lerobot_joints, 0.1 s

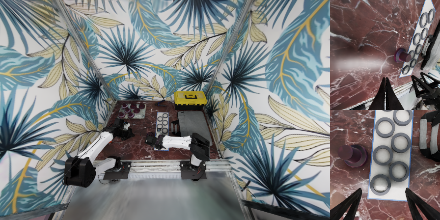R joints 70 95 61 -45 26 65, 176 -27 72, 44 1 -90, 4 -100 1, 89. L joints -7 65 42 -47 24 -28, 223 204 99, 22 -45 -86, 21 -84 49, 0. Camera -110 -56 888, 62 -2 -79, -2 -100 2
{"right_j1.pos": 70.1, "right_j2.pos": 94.9, "right_j3.pos": 60.8, "right_j4.pos": -45.1, "right_j5.pos": 25.6, "right_j6.pos": 64.8, "right_grip.pos": 96, "left_j1.pos": -7.2, "left_j2.pos": 65.3, "left_j3.pos": 41.9, "left_j4.pos": -47.1, "left_j5.pos": 24.5, "left_j6.pos": -28.3, "left_grip.pos": 0}

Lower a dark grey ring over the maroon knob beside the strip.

{"right_j1.pos": 73.1, "right_j2.pos": 101.5, "right_j3.pos": 63.1, "right_j4.pos": -44.1, "right_j5.pos": 28.9, "right_j6.pos": 77.0, "right_grip.pos": 95, "left_j1.pos": -7.2, "left_j2.pos": 65.3, "left_j3.pos": 41.9, "left_j4.pos": -47.1, "left_j5.pos": 24.5, "left_j6.pos": -28.3, "left_grip.pos": 0}
